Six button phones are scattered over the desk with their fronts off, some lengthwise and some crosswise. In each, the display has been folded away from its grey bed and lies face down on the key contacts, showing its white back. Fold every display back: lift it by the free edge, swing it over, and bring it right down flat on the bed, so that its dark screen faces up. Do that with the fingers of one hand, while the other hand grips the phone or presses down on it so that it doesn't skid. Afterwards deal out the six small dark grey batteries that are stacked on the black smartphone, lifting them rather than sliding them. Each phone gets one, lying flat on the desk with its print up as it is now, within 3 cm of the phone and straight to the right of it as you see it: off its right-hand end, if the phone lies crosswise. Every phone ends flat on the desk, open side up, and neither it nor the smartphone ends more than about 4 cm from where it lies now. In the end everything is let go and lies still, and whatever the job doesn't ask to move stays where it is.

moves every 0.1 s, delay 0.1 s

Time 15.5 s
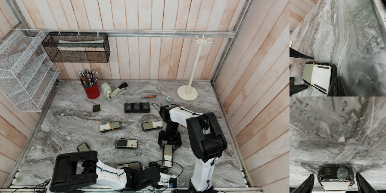C550 R534714338496595469599500487071 L530713311572555542498562422000

hold
hold
hold
R500500501500500500492 L500501503500499501500
R500500501500500500492 L500501506
R500501500500500500484 L501501508
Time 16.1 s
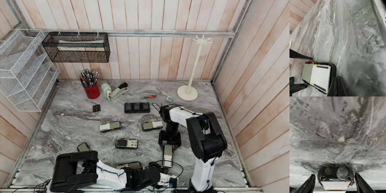C550 R534714338496595469599500487066 L530713311571556542497562422000

R500501500500500500484 L502500509501499501500
R500501499500500500486 L503499508
R500501499500500500490 L503498509501498500500
R500501499500500500492 L504483510502498497500
R500501499500500500492 L505469511502497494500
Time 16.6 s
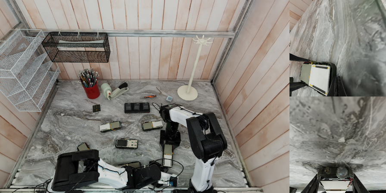C550 R534714339496595470599500487054 L530714313570557542496562422000

L503465514504495494500
L502462518505494494500
L502458519505493494500
L503456521505493494500
L503453524506492495500
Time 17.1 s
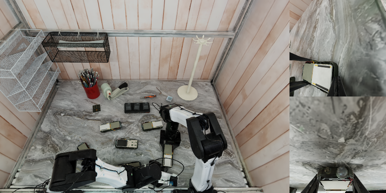C550 R534714339496595470599500487054 L530713313569559542494562422000

L504451526507491496500
L502469525508491504500
L499490522509491512500
L497498524510490513500
L495504528512488512500
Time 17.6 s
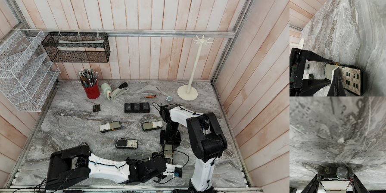C550 R534714339496595470599500487054 L533702321564556552500569427000

L494512530509491512500
L498513530506495512500
L502512527504497509500
L505512524503497507500
L503514513502498506500
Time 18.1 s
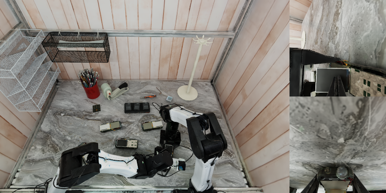C550 R534714339496595470599500487054 L534707332553559561496574433000

L501515506501499506500
L499511502500499504500
L498511501500499504500
L498492498501498500500
L499473496502496497500
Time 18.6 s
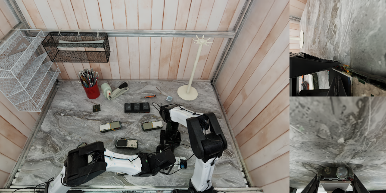C550 R534714339496595470599500487054 L535710334550560562494575434000

L493471487501496499500
L488470479500497500500
L490466471500497498500
L489468466501497497500
L494486479500498499500
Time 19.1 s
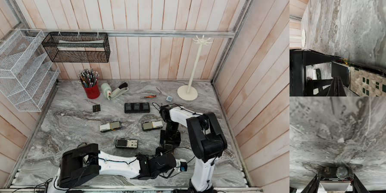C550 R534714339496595470599500487054 L533705329548560563493575434000

L498503493499500502500
L499505501
L499503504
L501501501
L502498500
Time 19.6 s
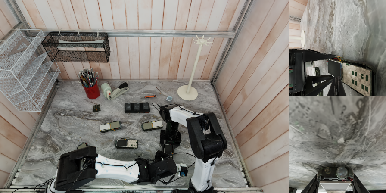C550 R534714339496595470599500487054 L533705325548561563491574434000

L503498499
L502498499
L502498499
hold
hold
hold
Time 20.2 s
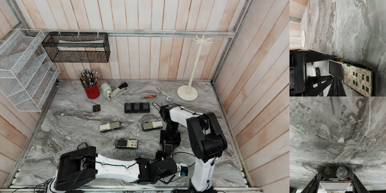C550 R534714339496595470599500487054 L533704325548561563491574434000

hold
R500501499499500500529 L497492496500498498500
R500501499499500500529 L494484492501497496500
R499489503503500501519 L496481491501497494500
R497477507506500502500 L498477491502497492500
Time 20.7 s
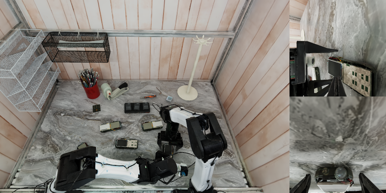C550 R534715338496595469599500487082 L533704324547562563492574433000

R496466507506499505500 L497477492502498491500
R496457506506499507500 L495477492502498491500
R496458514509498510500 L488480504499500490500
R496463520513496513500 L483481514497502488500
R497475525516493518492 L474482532492503482514
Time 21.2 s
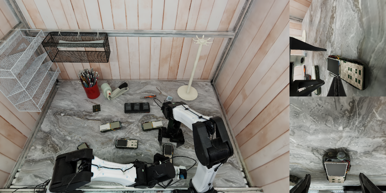C550 R534706340492597476599505487083 L531703321550560562496573432000

R498484529519490522492 L469481549488504478512
R496495538521488526484 L469479557483504473540
R493502545522485529484 L475475555480505471531
R489495559527483531484 L484482548476506472540
R486489568531482532484 L489490543473507475531
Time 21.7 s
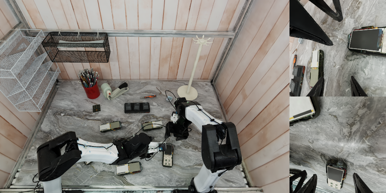C550 R537704350469595492595530495059 L514703346559561552514556419048

R485486568533482532484 L490493538473508476528
R485482569535482533484 L492492537473509476513
R486484562531483530484 L491497530475509479505
R487486555527485528484 L491499524476508481500
R487487540519487523484 L495502512480508485500
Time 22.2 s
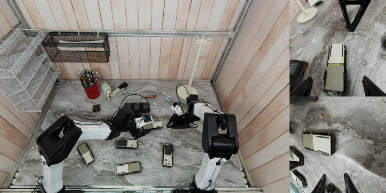C550 R537706369440579509579558519029 L506702368575556534525523406081

R488487527514490519485 L498505503484507489500
R489488517508493512488 L501503495491507494500
R490492511505496506491 L503501493497507497500
R492491511504497503494 L503498494500506498500
R494491510504498503500 L502498496501504498500
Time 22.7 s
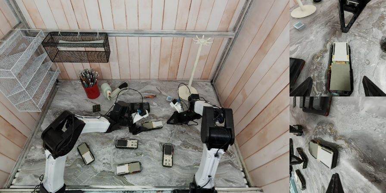C550 R535708375429570510569567528001 L504704372581553523523506403081

R495491510504498503500 L501499497501503499500
R494491508504498503500 L501499497501503499500
R494491508504498503500 L501499498501503499500
R494491508504498503500 L500500498
R495492507504498503500
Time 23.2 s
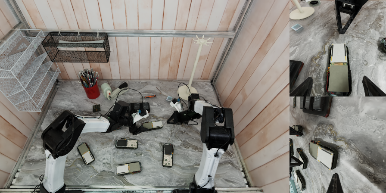C550 R535707376429569510569566529000 L505704371583553521521506402081

R496494505503499503500
R497497502
R498498501
hold
hold
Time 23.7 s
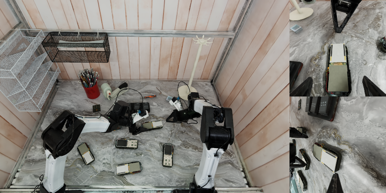C550 R534705377427567511567568531000 L505704371583552520519506402081

hold
hold
R499504500499500500500 L500505500499500501500
R498508500497500500500 L500510500497500502500
R496514500494500500500 L500518500496500503500
